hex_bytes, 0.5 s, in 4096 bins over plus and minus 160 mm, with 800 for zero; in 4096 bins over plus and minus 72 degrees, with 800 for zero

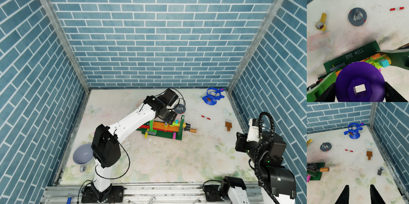R 400 612 317, 15 53 84, 98 0 -18, 32. L 79 700 477, 26 88 41, 83 2 -56, 72. Camera 903, 1 77 64, 100 -1 0

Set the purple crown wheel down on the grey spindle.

800800800800800800AAA7D680383D80680081063E
